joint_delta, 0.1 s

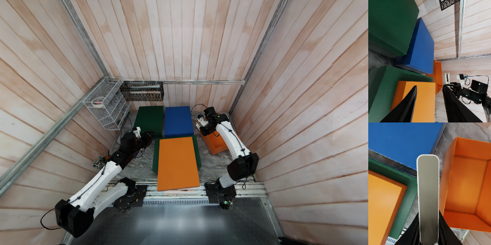R joints 16 90 93 -72 -4 -13, 334 -202 218, 32 16 -94, 47 -88 1, 27. L joints -21 50 39 -10 11 -69, 296 156 245, 79 -51 -34, 11 -43 90, 46. Camera -118 -50 874, 64 -1 -77, -1 -100 0

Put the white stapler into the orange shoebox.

R431510483522472441494 L534522555406492573499
